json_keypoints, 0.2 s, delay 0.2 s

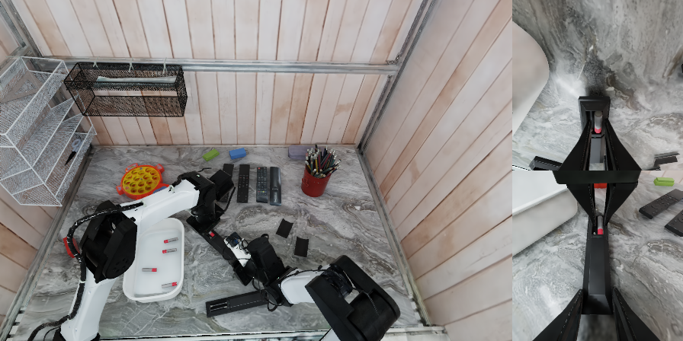R 270 -54 29, 52 60 -62, 76 -65 1, 40. L 357 41 42, 5 2 -100, 77 -63 2, 18. Camera -86 -97 879, 64 -1 -77, 2 -100 3
{"right": {"points": [207.8, -125.9, 102.5, 246.9, -34.9, 28.3, 292.6, -73.9, 29.0]}, "left": {"points": [351.1, 38.2, 161.6, 371.1, 28.9, 42.2, 342.1, 52.7, 41.4]}}

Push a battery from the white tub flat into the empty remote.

{"right": {"points": [205.0, -128.0, 97.7, 246.7, -42.4, 20.9, 283.3, -73.6, 21.1]}, "left": {"points": [350.6, 37.9, 165.5, 363.0, 27.2, 46.1, 346.0, 42.0, 45.1]}}
